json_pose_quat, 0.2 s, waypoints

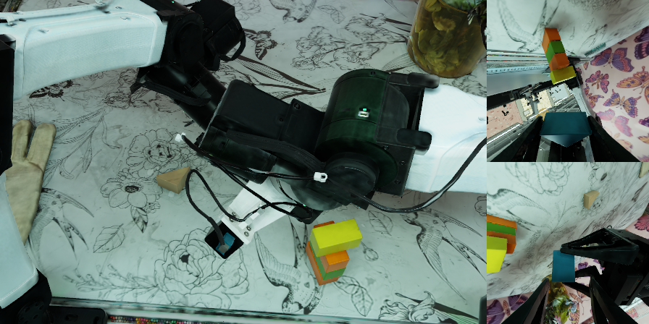R 163 -15 211, 57 14 -81, 48 75 47, 53. L 183 -7 180, -49 -75 -45, 68 -65 35, 60. Camera -158 12 701, 55 3 -83, 6 -100 1
{"right": {"position": [0.163, -0.015, 0.211], "rotation": [0.257, 0.314, 0.898, 0.170], "gripper": 0.053}, "left": {"position": [0.183, -0.007, 0.180], "rotation": [0.337, 0.813, 0.251, -0.403], "gripper": 0.060}}

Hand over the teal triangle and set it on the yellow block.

{"right": {"position": [0.166, -0.017, 0.196], "rotation": [0.249, 0.315, 0.902, 0.156], "gripper": 0.054}, "left": {"rotation": [0.334, 0.814, 0.252, -0.402], "gripper": 0.020}}
